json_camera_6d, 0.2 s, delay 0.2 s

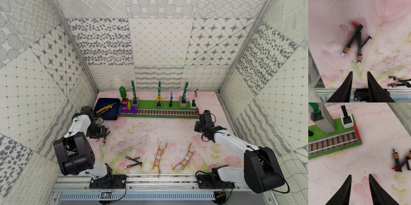R 320 164 896, 14 3 99, 96 25 -14, 40. L -350 223 847, 3 60 80, 100 -9 3, 33. Camera 878, 0 -64 -76
{"right": {"position": [0.320, 0.164, 0.896], "rotation": [0.250, -0.968, -0.007, 0.959, 0.248, -0.139], "gripper": 0.040}, "left": {"position": [-0.350, 0.223, 0.847], "rotation": [-0.085, -0.792, 0.605, 0.996, -0.085, 0.029], "gripper": 0.033}}

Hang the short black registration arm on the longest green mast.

{"right": {"position": [0.385, 0.172, 0.886], "rotation": [0.285, -0.932, 0.225, 0.952, 0.249, -0.177], "gripper": 0.041}, "left": {"position": [-0.350, 0.223, 0.847], "rotation": [-0.085, -0.791, 0.606, 0.996, -0.085, 0.029], "gripper": 0.033}}
